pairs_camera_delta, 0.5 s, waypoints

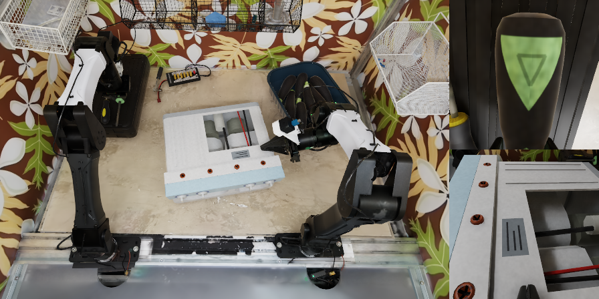R 118 -5 748, -93 20 30, -5 -89 45, 0. L -372 -183 917, -11 38 92, 99 -5 14, 29. Camera 834, 1 -48 -88

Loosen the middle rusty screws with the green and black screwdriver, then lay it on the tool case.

R: position x=+5 y=+14 z=+12 rotation rx=-1.5 ry=+2.9 rz=-2.8 | L: position x=+0 y=+12 z=+13 rotation rx=-2.1 ry=+0.2 rz=+1.0 grip=-29
